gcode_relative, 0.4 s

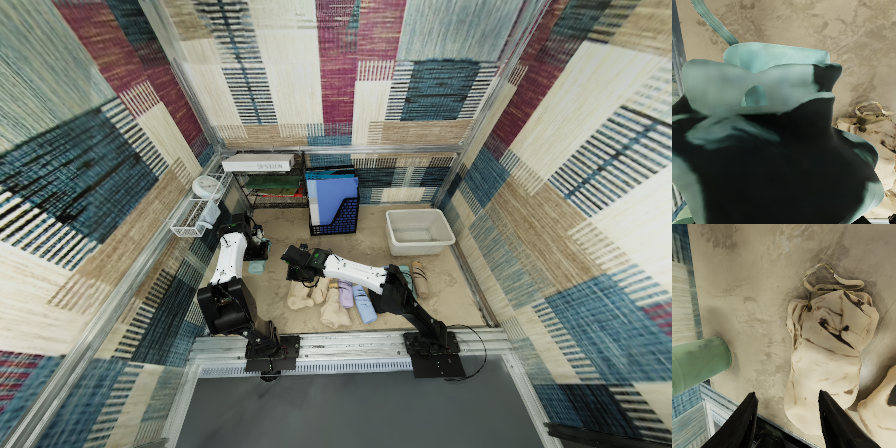R 237 227 122, 21 46 -86, 5 -89 -46, 50. L 309 379 155, 19 0 -98, 1 -100 0, 47. Camera -112 59 889, 63 -1 -78, -2 -100 -1

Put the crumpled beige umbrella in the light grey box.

T1 G91 G1 X0.0 Y0.2 Z-0.2 A0.0 B0.0 C0.0 S49.5
T2 G91 G1 X0.0 Y0.0 Z0.0 A0.0 B0.0 C0.0 S32.7
